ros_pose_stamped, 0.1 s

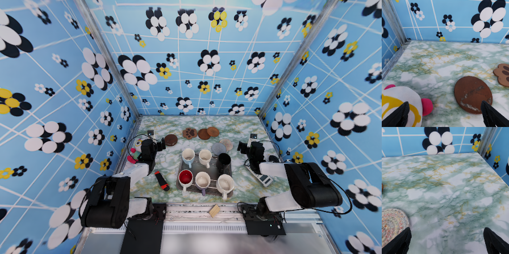R 388 -322 87, 87 -20 -45, -20 -98 4, 89. L 388 309 135, 92 8 -39, 9 -100 0, 92. Camera -46 67 798, 64 1 -77, 0 -100 -1
right_pose: {position: {x: 0.3876, y: -0.3224, z: 0.0870}, orientation: {x: 0.848, y: -0.075, z: 0.520, w: 0.070}}
right_gripper: {position: 0.0895}
left_pose: {position: {x: 0.3884, y: 0.3087, z: 0.1353}, orientation: {x: -0.833, y: -0.039, z: -0.551, w: 0.025}}
left_gripper: {position: 0.0915}

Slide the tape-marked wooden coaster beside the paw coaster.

right_pose: {position: {x: 0.4079, y: -0.2761, z: 0.0883}, orientation: {x: 0.907, y: -0.004, z: 0.419, w: 0.047}}
right_gripper: {position: 0.0780}
left_pose: {position: {x: 0.3896, y: 0.2907, z: 0.1433}, orientation: {x: -0.907, y: -0.054, z: -0.417, w: 0.014}}
left_gripper: {position: 0.0827}
